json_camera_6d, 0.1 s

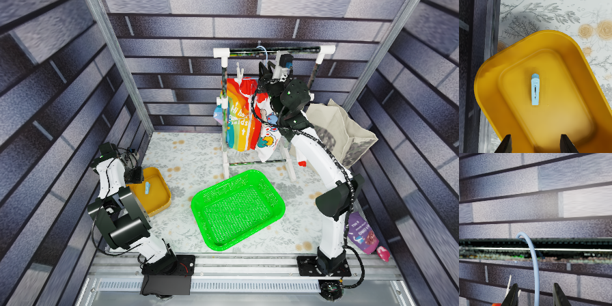R 125 -306 641, -28 -93 25, 94 -22 25, 31. L -412 117 824, -5 33 94, 100 -6 7, 42. Camera 865, 2 -62 -78
{"right": {"position": [0.125, -0.306, 0.641], "rotation": [0.174, -0.302, -0.937, 0.943, -0.223, 0.247], "gripper": 0.031}, "left": {"position": [-0.412, 0.117, 0.824], "rotation": [-0.081, -0.941, 0.329, 0.996, -0.060, 0.072], "gripper": 0.042}}

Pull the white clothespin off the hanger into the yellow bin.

{"right": {"position": [0.124, -0.306, 0.641], "rotation": [0.174, -0.300, -0.938, 0.943, -0.223, 0.246], "gripper": 0.025}, "left": {"position": [-0.412, 0.117, 0.824], "rotation": [-0.081, -0.941, 0.330, 0.996, -0.061, 0.070], "gripper": 0.043}}
